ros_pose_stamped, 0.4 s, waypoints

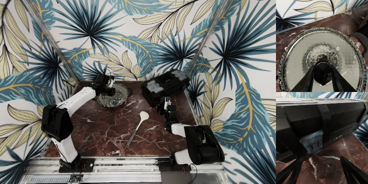R 391 -293 92, 92 -5 -40, -2 -100 7, 93. L 480 134 152, 56 -19 -81, -33 -94 -1, 40. Camera -39 -63 796, 62 -2 -78, -1 -100 1
right_pose: {position: {x: 0.3906, y: -0.2933, z: 0.0919}, orientation: {x: 0.836, y: 0.013, z: 0.548, w: 0.036}}
right_gripper: {position: 0.0928}
left_pose: {position: {x: 0.4802, y: 0.1336, z: 0.1523}, orientation: {x: 0.937, y: -0.161, z: 0.306, w: 0.049}}
left_gripper: {position: 0.0395}

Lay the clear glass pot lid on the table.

left_pose: {position: {x: 0.4814, y: 0.1333, z: 0.1983}, orientation: {x: 0.936, y: -0.161, z: 0.310, w: 0.050}}
left_gripper: {position: 0.0000}
